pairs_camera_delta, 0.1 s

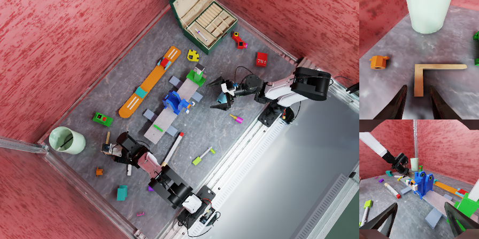R 139 -104 1225, -98 19 2, -18 -96 19, 90. L -303 157 1297, -72 13 68, 11 -95 29, 41. Camera 1323, 0 -20 -98

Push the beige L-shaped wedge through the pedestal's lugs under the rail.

R: position x=+0 y=+0 z=+0 rotation rx=+0.0 ry=-0.1 rz=+0.0 | L: position x=+0 y=+0 z=+0 grip=-4
